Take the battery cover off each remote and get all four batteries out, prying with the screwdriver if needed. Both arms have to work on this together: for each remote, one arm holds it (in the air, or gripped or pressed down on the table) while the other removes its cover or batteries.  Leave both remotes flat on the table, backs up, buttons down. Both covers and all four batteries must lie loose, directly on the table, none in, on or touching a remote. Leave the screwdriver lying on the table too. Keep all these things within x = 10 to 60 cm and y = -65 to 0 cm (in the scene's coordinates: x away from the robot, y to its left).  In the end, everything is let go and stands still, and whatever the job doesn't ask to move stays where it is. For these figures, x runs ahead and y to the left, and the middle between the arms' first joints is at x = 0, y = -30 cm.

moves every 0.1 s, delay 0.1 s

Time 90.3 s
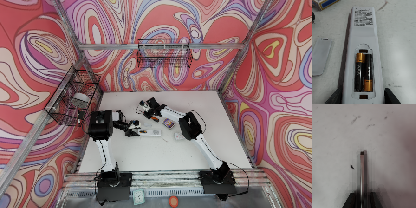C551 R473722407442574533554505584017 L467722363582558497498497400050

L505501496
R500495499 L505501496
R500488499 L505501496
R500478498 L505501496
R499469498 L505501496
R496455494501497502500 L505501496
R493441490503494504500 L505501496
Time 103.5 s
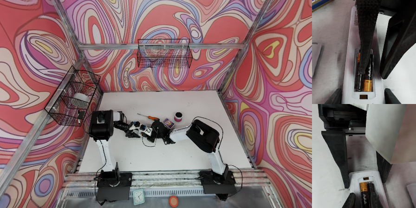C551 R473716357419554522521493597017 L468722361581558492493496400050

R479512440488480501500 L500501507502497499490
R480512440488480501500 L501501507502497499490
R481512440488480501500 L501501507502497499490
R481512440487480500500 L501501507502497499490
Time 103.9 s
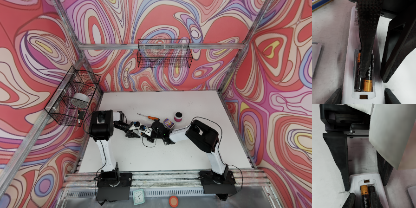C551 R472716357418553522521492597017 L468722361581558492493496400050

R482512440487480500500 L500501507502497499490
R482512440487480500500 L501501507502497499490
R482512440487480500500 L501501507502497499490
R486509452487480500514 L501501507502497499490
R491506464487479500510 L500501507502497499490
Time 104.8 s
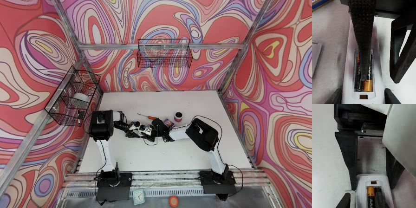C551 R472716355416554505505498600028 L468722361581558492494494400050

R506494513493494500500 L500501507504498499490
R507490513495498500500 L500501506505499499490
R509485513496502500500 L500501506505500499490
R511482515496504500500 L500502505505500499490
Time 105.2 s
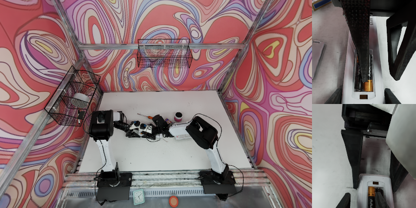C551 R473716356416555496496501600028 L468721361581558493496493400050

R513478518496505500500 L500501505505500499490
R513478520497505500504 L500501505505500499490
R513478523497506500500 L500501505505500499490
R510477522500506501500 L500501503504500500490
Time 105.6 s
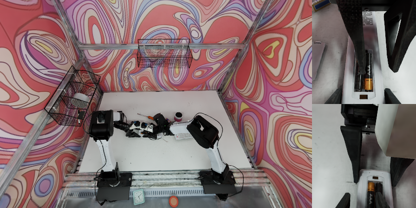C551 R476716356417555492495506600031 L468722362582558494495496400050

R508477523502506502500
R507477522503506502500
R505478521503506502500
R503478519504505502500
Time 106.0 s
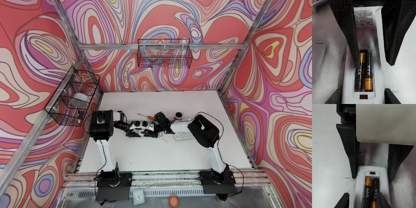C551 R478716359418556492497508600031 L468722362582558494495496400050

R501477516504504502500
R499476516505504503500
R499476516505504503500
R499476515506504503500
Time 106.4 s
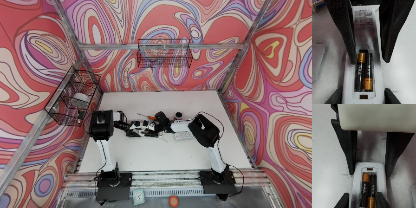C551 R478716359419557492497510599031 L468722362582558494495496400050

R498477515506504504500
R496477514506503505500
R491478506505499506500
R488479501505497507500
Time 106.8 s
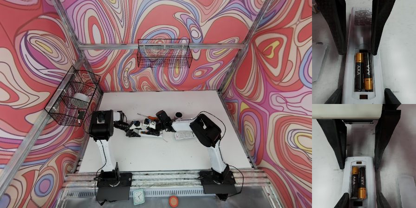C551 R481715362420560497503509600031 L468722362582557494496497400050

R489482500504497506500
R491487498503497505500
R494494496501497503500
R497499495
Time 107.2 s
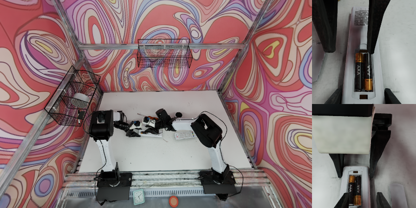C551 R479710364417556500503504600031 L468722362582557494496497400050

R498501495
R499502496
R499502496
R499503497
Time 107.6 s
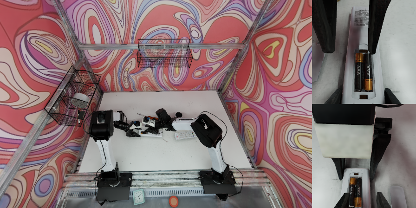C551 R478710364416555499501505600031 L468722362582557494496497400050

R500503498
R500503498
R500503499
R500503499
R501503500
R501503500
R501503500
R501510497500501499500
R502515494
R502516494
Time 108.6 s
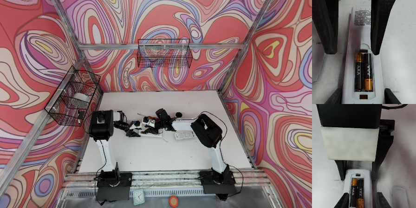C551 R477710363416554498500504600031 L468722362582557494495497400050

R504520494499502497500
R504521497499502497500
R504522498499503497500
R505523499499503497500
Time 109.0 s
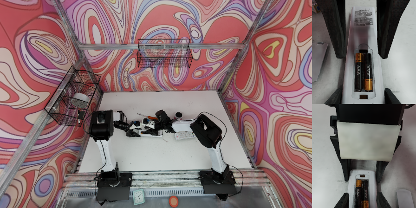C551 R477711361415553498499503600031 L468722362582557494496497400050

R505524499498503496500
R505524500498503496500
R507525499497503495500
R508525498497503495500
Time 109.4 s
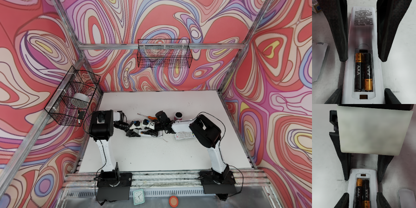C551 R477713361416553498499503600031 L468722362582557494495497400050

R509526498496504494500
R508525498497503494500
R508523499497503495500
R507521499497503495500
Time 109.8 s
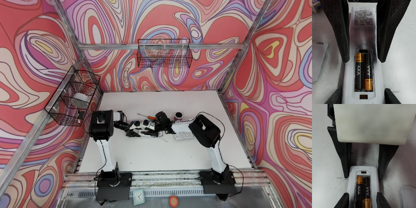C551 R478714361416554498500504600031 L468722362582557494496497400050

R507520498497503495500
R507520499497503495500
R507520498497503496500
R506518498497503496500
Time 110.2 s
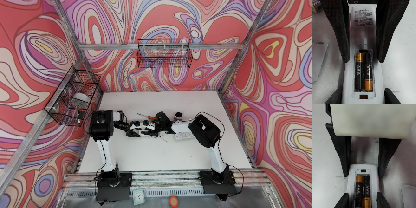C551 R478716361417556498501504600031 L468722362582557494496497400050

R505512499498502497500
R505512499498502496500
R505512498497501496495
R505511498497501497495
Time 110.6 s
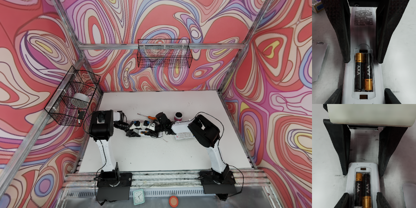C551 R478716361417555499501504600030 L468722362582557494496497400050

R505511498497501497495
R505511498498501497495
R505511497498501496495
R505511497498500496495
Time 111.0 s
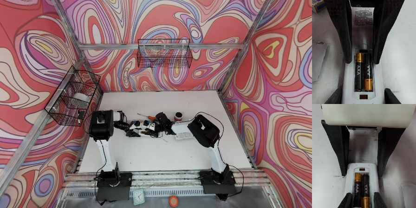C551 R478716361416555500502504600023 L468722362582558494496497400050

R505511497498500496495
R505511497498500496495
R505510497498500496495
R505510498498500496495
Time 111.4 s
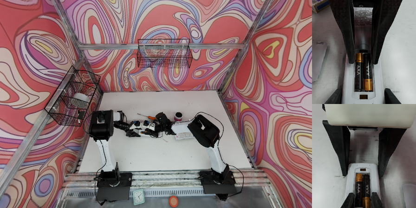C551 R478716361416555499502504600019 L468722362582558494496497400050

R505510498498501496495
R505510498498501496508
R505510498498501496500
R505510498498500496500
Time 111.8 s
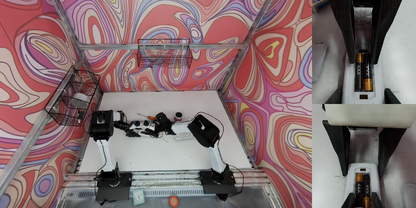C551 R478716361416555499502504600019 L468722362582558494496497400050

R505510498498500496500
R505510498498500496500
R505510498498501496500
R505510498498501496500
R505510498498501496500
R505510498498500496500
R503504500499500497500
R502499503499500498500
R501493504500501499500
R501487506
R501481504
R503475503
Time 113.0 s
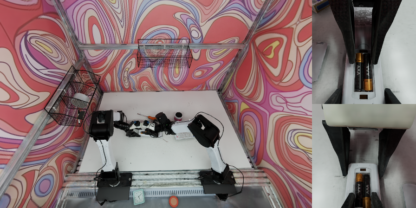C551 R478716361417556499502505600019 L468722362582558494496497400050

R504469502
R505463501
R504464501
R502465502503499503500 L497501500
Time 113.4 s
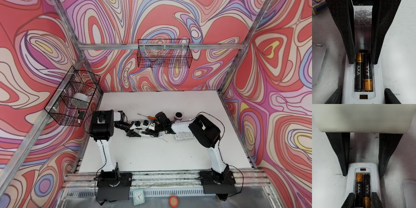C551 R479716361419559499503507600019 L470722362582557494494498400050

R500465503503498504500 L495501501
R500465503503498505500 L494501501
R500465503503498505500 L494502501
R500465503504498505500 L494502501
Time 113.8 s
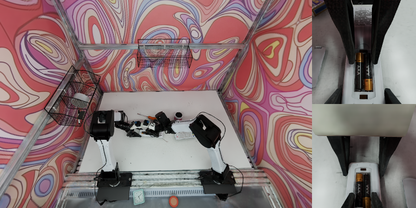C551 R479716361419559499503507600019 L470722362582557493494498400050

R499465503504498505500 L494501501
R499465503504498505500 L494501501
R497461504505498506500 L494501501
R495457506506498508500 L494501501
R494453507508498509500 L494501501
R492449508509498510500 L494501501
R490445509510498511500 L494501501
R488441511511497513500 L494502501
R486438512513497514500 L494501501
R484433513514497515500 L494501501
R484433513514497515500 L494501501
R484434513514497515500 L494501501
R484434513514497515500 L494501501
R484434513514497515500 L494501501
R484434513514497515500 L494501501
R484434513514497515500 L494501501
R485439512513497514500 L494501501
R489454509510498511500 L495501500
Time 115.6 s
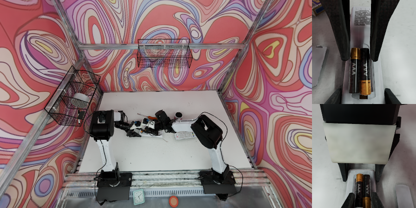C551 R476705363415553503503499600019 L470722362582557494494498400050

R496478502504498506500 L495502500
L495501500
R502509498 L495502500
R502510498 L495501500
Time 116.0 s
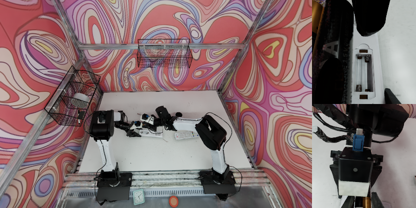C551 R474697365411546504501494600019 L470722362582557494494498400050

R502510498 L495501500
R502509498 L495501500
R502509498 L495501500
R502509498 L495501500
R502509499 L495501500
R501508499 L495501500
R501507500 L495502500
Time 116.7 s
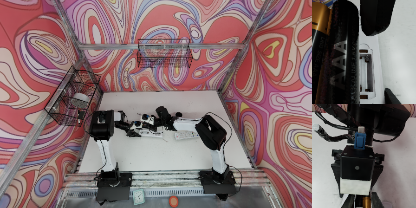C551 R475698364412547503501495600019 L470722362582557494494498400050

R501506500 L495501500
R501505500 L495501500
R501503500 L495501500
L495501500
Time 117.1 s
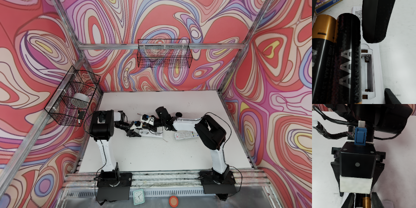C551 R475699364412547503501495600019 L470722362582557494494498400050

L495501500
L495502500
R506504495 L495502500
R512507490 L495501500
R510510477499501499500 L495501500
R502502469501502500500 L495502500
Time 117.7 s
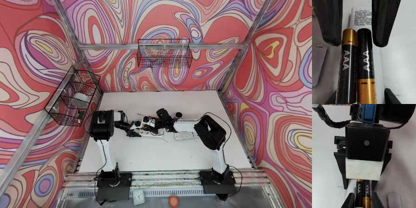C551 R479707360415552500501501600019 L470722362582557494494498400050

R494488474503503503500 L495502500
R479477474504504504500 L496501500
R471474476504505505500 L495501500
R468479475503507503500 L495501500
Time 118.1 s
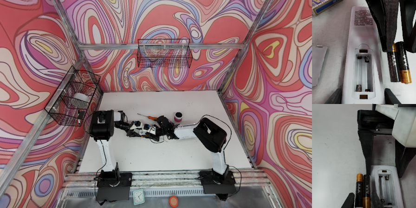C551 R477711349417555500502503600019 L470722362582557494494498400050

R468484473502508503500 L495501500
R469487473501509502500 L495501500
R470489476500509502500 L495501500
R479489488501508503500 L495501500
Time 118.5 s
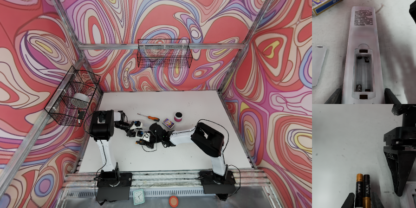C551 R469712337418557501504504600019 L470722362582557494494498400050

R481495494501508503500 L495501500
R482501496502507504500 L495501500
R482504496502507504500 L495501500
R482502493502505504500 L495501500
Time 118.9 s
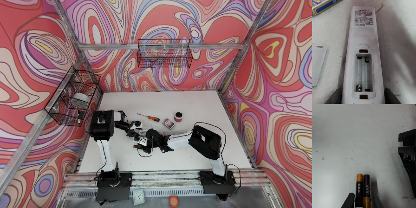C551 R466716333419559505509505599019 L470722362582557494494498400050

R483495495502504505500 L495501500
R486494500503504505500 L495501500
R489494504503503506500 L495501500
R490496505503503505500 L495501500
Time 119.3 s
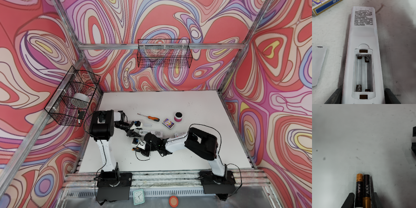C551 R464718331419558506511505599019 L470722362582557494494498400050

R491496503503502504500 L495501500
R493498503502502503500 L495501500
R494501502502502503500 L495501500
R495503502502502502500 L495501500
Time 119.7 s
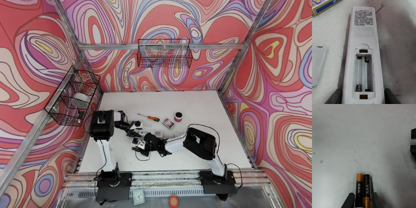C551 R463719331418556506511505599019 L470722362582557494494498400050

R496505501 L495501500
R497503501 L495501500
R497502500 L495501500
R498502500 L495501500
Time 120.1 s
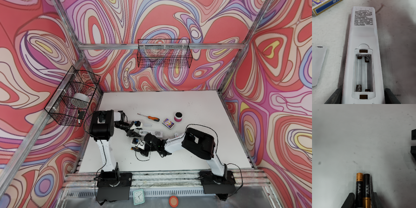C551 R463719332417555507511504599019 L470722362582557494494498400050

R498502500 L495501500
R498502500 L495501500
R498502500 L495501500
R498501500 L495501500
L495501500
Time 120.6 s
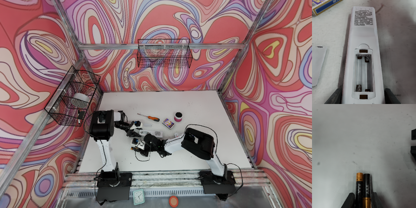C551 R462720332417555508512504599019 L470722362582557494494498400050

L495501500
L495501500
L495501500
L495501500
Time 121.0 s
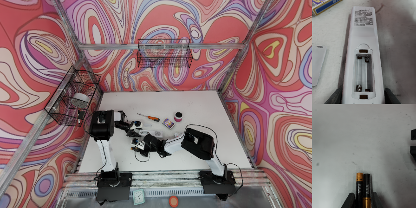C551 R462720332417555509513503599019 L470722362582557494494498400050

R500500500500500500514 L495501500
R500500500500500500511 L495501500
R500500500500500500505 L495501500
R499496500 L495501500
